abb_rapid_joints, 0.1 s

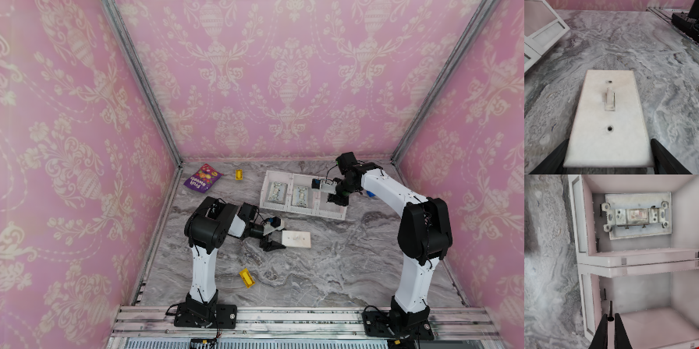R joints 18 113 93 -53 -11 -60, 413 -139 115, 20 27 -94, 97 -20 15, 5. L joints -19 117 44 20 63 49, 282 49 23, -5 -93 -37, -100 3 4, 70. Camera -134 88 897, 65 5 -76, 5 -100 -3
T_ROB_R: MoveAbsJ [17.6,113.3,93.1,-52.7,-11.0,-60.5], vmax, fine, tool0;
T_ROB_R: g_MoveTo 5.1;
T_ROB_L: MoveAbsJ [-19.0,117.3,43.6,19.7,63.1,48.7], vmax, fine, tool0;
T_ROB_L: g_MoveTo 70.2;

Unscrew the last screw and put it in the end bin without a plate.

T_ROB_R: MoveAbsJ [17.4,113.6,93.3,-52.2,-11.7,-60.6], vmax, fine, tool0;
T_ROB_R: g_MoveTo 0.0;
T_ROB_L: MoveAbsJ [-18.9,117.1,43.8,19.8,63.2,48.7], vmax, fine, tool0;
T_ROB_L: g_MoveTo 47.7;
